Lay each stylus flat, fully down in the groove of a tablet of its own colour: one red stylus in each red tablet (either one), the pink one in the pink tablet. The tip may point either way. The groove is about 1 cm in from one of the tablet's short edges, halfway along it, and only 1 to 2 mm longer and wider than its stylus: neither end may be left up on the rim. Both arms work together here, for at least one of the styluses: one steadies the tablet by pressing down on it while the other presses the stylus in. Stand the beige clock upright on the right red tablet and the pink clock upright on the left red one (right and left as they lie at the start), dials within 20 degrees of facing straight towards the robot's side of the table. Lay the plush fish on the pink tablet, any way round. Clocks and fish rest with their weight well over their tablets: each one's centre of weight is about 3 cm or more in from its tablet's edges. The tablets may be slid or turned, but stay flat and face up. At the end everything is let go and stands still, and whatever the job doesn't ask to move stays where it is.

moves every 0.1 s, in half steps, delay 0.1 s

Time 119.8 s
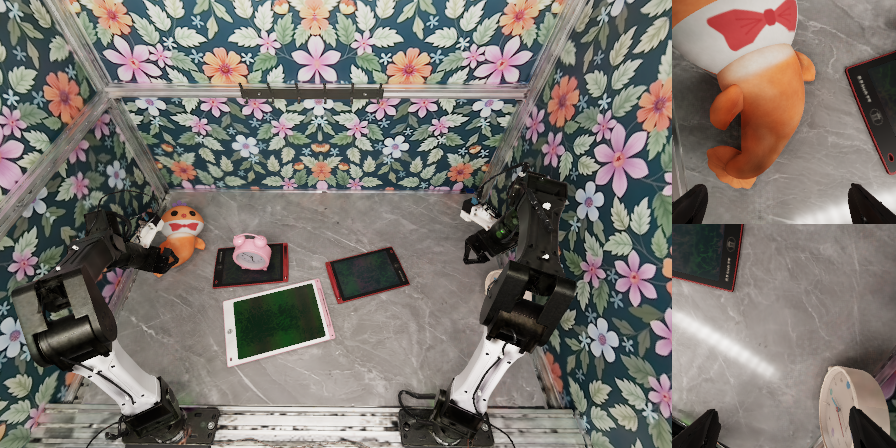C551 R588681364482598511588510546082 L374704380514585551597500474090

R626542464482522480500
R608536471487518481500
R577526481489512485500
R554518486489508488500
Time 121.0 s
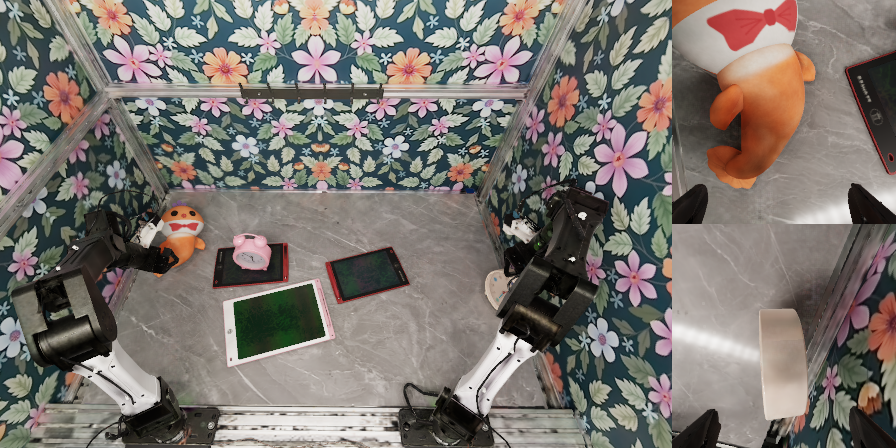C551 R613688359497600507595501530082 L374704380514585551597500474090

R497502493
R496500495
R495498497
R497500498
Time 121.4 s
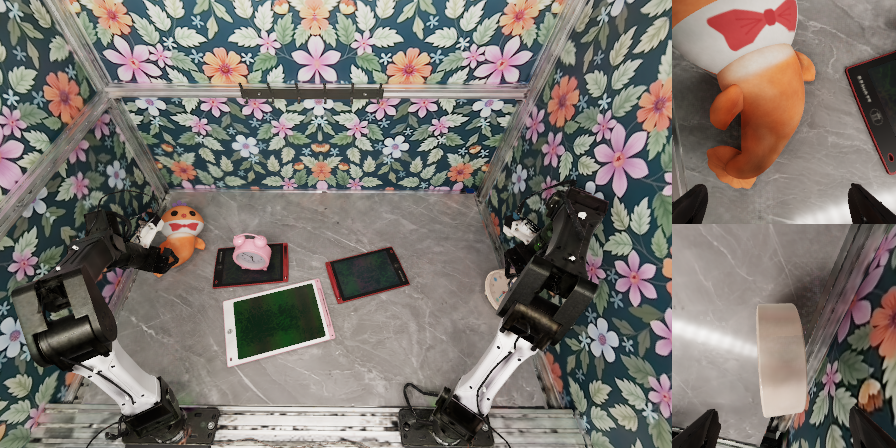C551 R613689358498600504595501530082 L374704380514585551597500474090

hold
hold
hold
R503508500494498505500
R504514498489496509500
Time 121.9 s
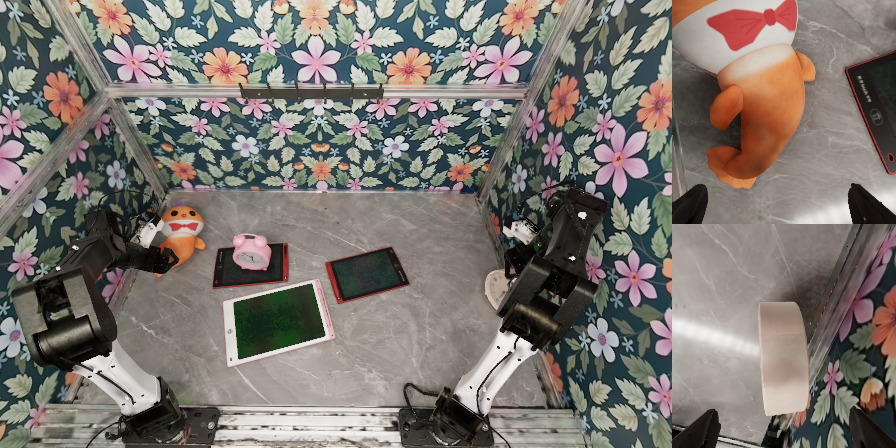C551 R613689358497600504595502530082 L374704380514585551597500474090

R503534495485496511500
R498552489484494513500
R493560485489496509500
R494560488494498505500
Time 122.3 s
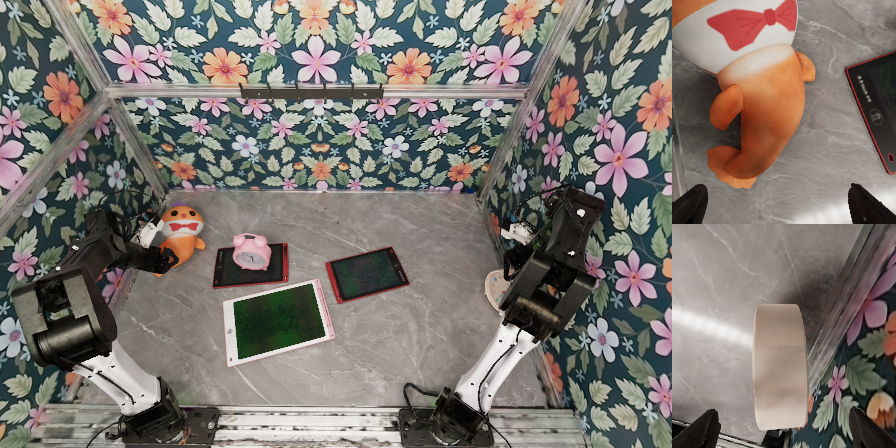C551 R614694358492600498595508531082 L374704380514585551597500474090

R496558492
R503534502
R505526506505498496500
R504524505
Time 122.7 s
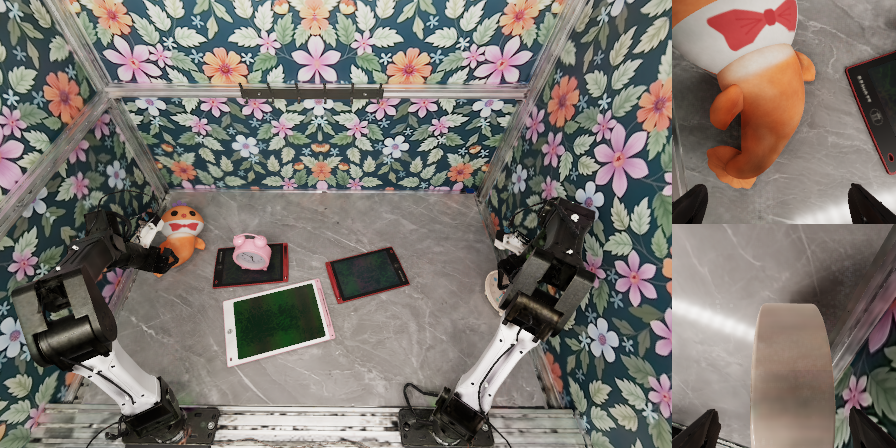C551 R612702357490599494594512531082 L374704380514585551597500474090

R502528501
R502524501
R500520503
R500516503
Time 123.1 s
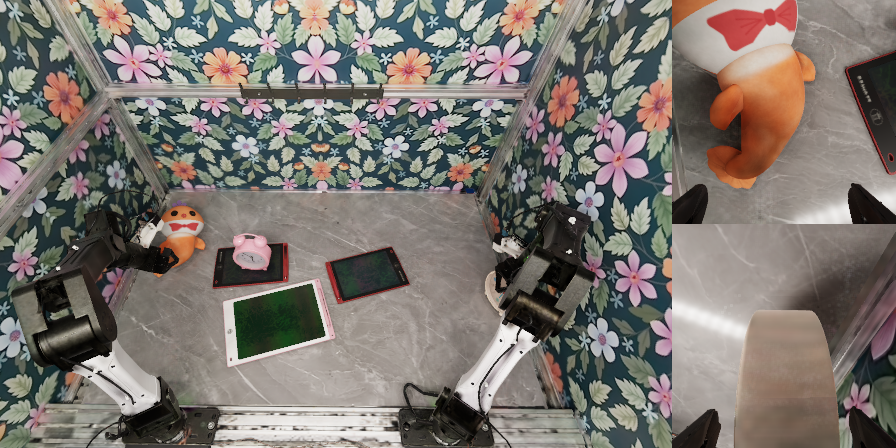C551 R612706356490599494594512531082 L374704380514585551597500474090

R500516503
R502516501
R500512500
R500508500
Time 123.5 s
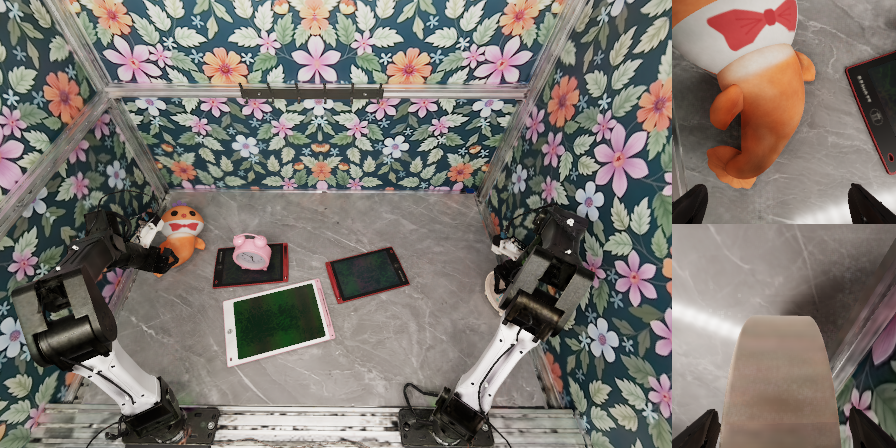C551 R612708357490599495594511531082 L374704380514585551597500474090

hold
hold
hold
R500502497
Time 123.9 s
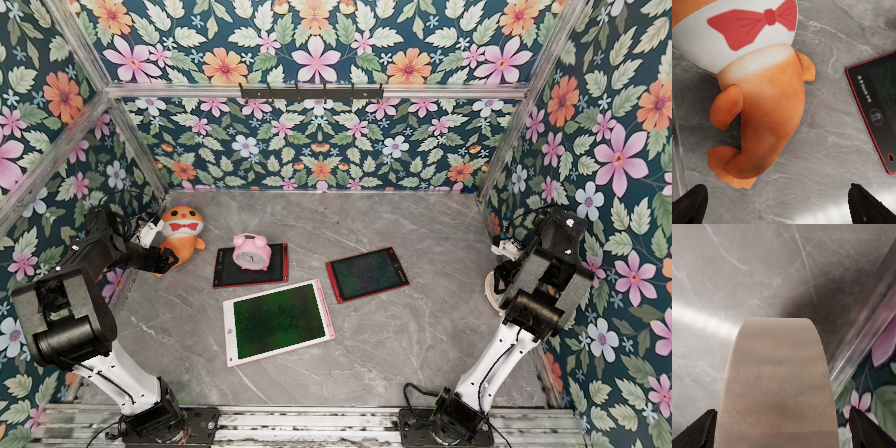C551 R612709357490599495594511531082 L374704380514585551597500474090

hold
hold
R500496500
R500494500
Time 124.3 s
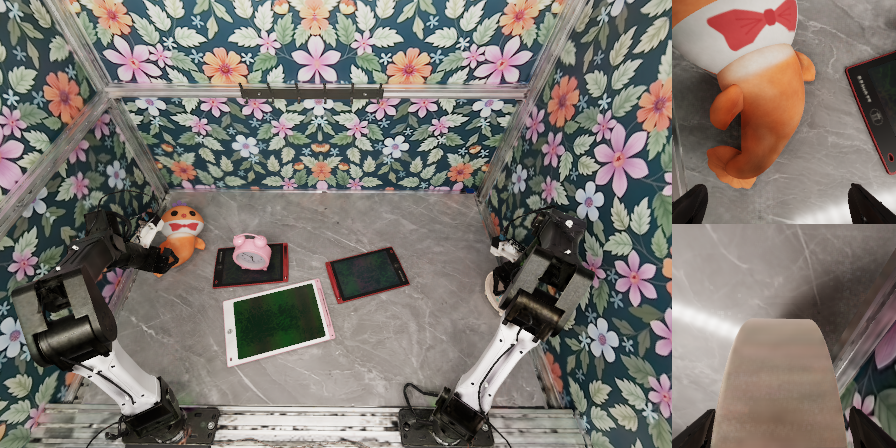C551 R612710356490599495594511532082 L374704380514585551597500474090

R500492500
R500492500
R500492500
R500494500
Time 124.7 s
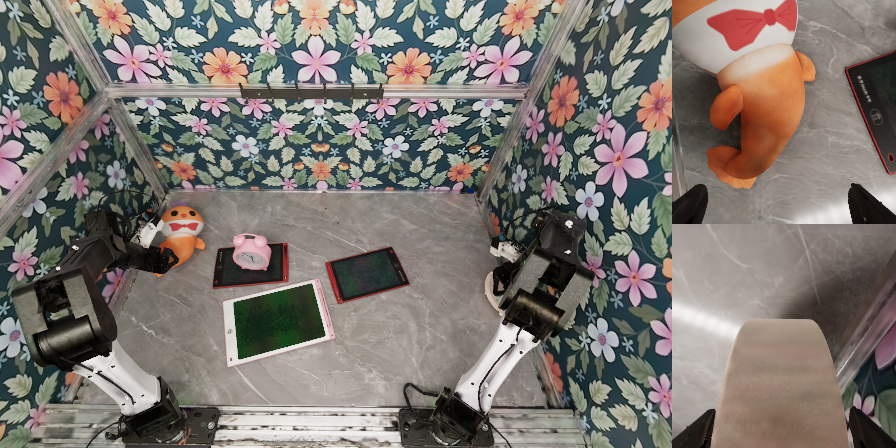C551 R612709356490599495594511532082 L374704380514585551597500474090

hold
hold
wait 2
R500500500500500500493
R500500500500500500493
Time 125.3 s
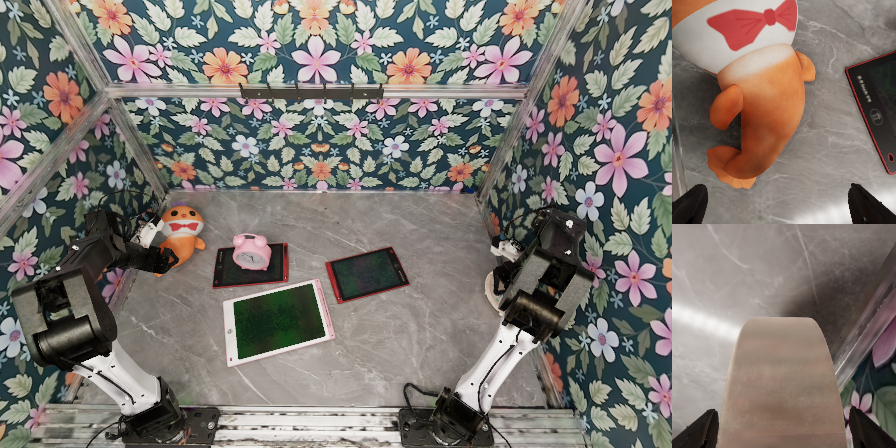C551 R612709356491599496594510532080 L374704380514585551597500474090

R500500500500500500486
R500500500500500500486
R500500500500500500486
R500500500500500500486
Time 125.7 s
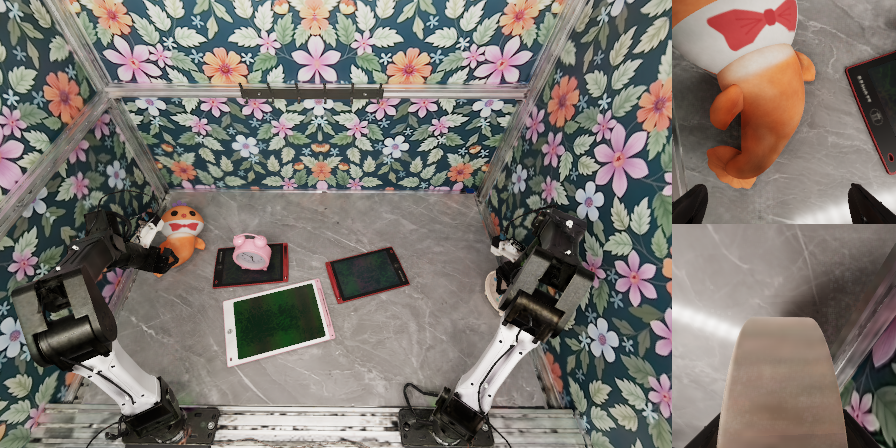C551 R612709356491599496594510532062 L374704380514585551597500474090

R500500500500500500486
R500500500500500500486
R500500500500500500486
R500500500500500500486
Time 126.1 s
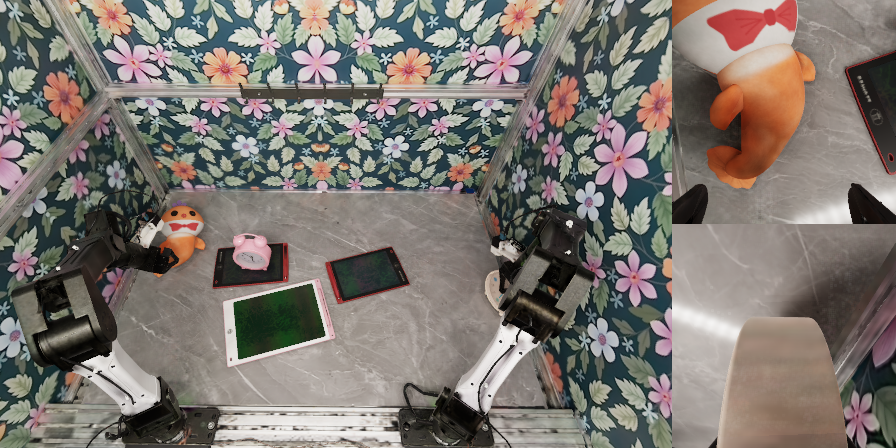C551 R612709356491599496594510532041 L374704380514585551597500474090

R500500500500500500486
R500500500500500500493
R500500500500500500493
R500500500500500500493
